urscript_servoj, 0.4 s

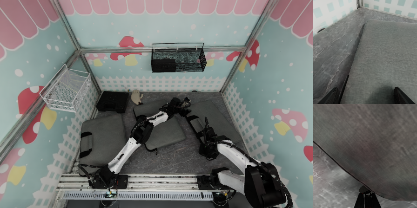R joints 10 66 29 -48 0 34, 160 -274 19, 7 1 -100, -40 -92 -4, 8. L joints -41 160 132 3 18 9, 517 -209 54, 46 -79 -40, -87 -50 -1, 68. Camera -124 34 883, 63 1 -77, 1 -100 0
servoj([0.1698, 1.1595, 0.5066, -0.8406, -0.0084, 0.5974]) # right
rq_move(232) # right
servoj([-0.7196, 2.7964, 2.3111, 0.0559, 0.3138, 0.1572]) # left
rq_move(66) # left

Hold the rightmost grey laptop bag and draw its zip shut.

servoj([-0.0606, 1.0882, 0.4719, -0.9143, -0.0053, 0.0615]) # right
rq_move(237) # right
servoj([-0.7195, 2.8206, 2.3194, -0.0195, 0.3099, 0.1668]) # left
rq_move(63) # left
